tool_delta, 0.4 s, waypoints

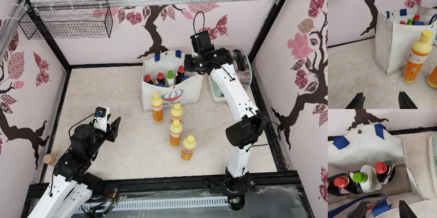R 106 661 605, -20 77 61, 98 19 8, 41. L -220 716 370, 32 33 89, 94 1 -35, 42. Camera 962, -2 87 50, 100 2 0

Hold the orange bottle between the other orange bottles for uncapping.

R449513412510501567505 L443616523464509510530
